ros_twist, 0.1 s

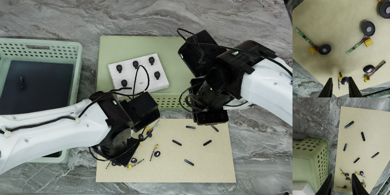R 253 -160 117, 10 0 -100, -99 -9 -9, 33. L 176 44 29, -1 1 -100, -50 -86 0, 26. Camera 4 9 712, 43 -6 -90, -3 -100 6

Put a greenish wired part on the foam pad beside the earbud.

right_twist: {linear: {x: 0.000, y: 0.000, z: 0.000}, angular: {x: 0.00, y: 0.00, z: 0.00}}
right_gripper: {position: 0.033}
left_twist: {linear: {x: 0.013, y: -0.002, z: -0.043}, angular: {x: 0.00, y: 0.00, z: 0.00}}
left_gripper: {position: 0.026}
